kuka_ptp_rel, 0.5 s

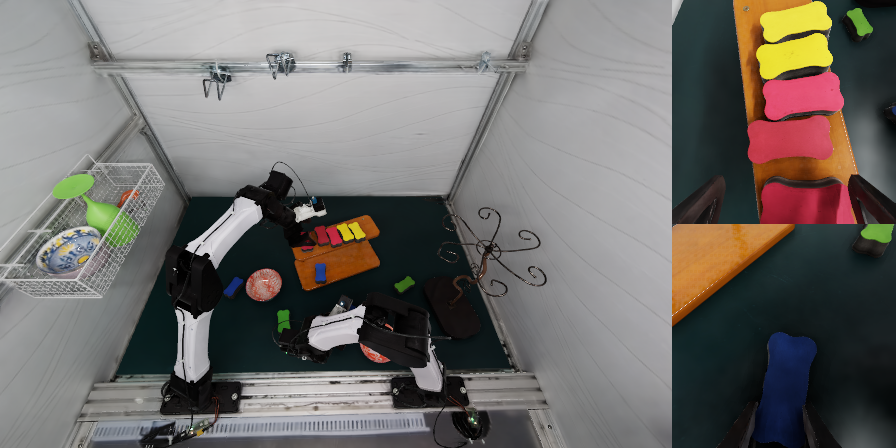R joints 74 114 62 -53 48 112, 196 -72 27, 67 -36 -65, -51 -86 -5, 29. L joints -24 122 117 -60 29 48, 423 22 187, 13 -60 -79, -98 -19 -2, 88. Camera -131 -45 879, 64 -2 -76, -2 -100 1

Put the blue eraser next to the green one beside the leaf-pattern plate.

R: PTP_REL {A1 -0.04, A2 -0.33, A3 -0.31, A4 0.27, A5 -0.09, A6 -0.45}
R: GRIP(17.0)
L: PTP_REL {A1 0.00, A2 0.16, A3 0.12, A4 0.00, A5 0.01, A6 0.00}
L: GRIP(89.0)
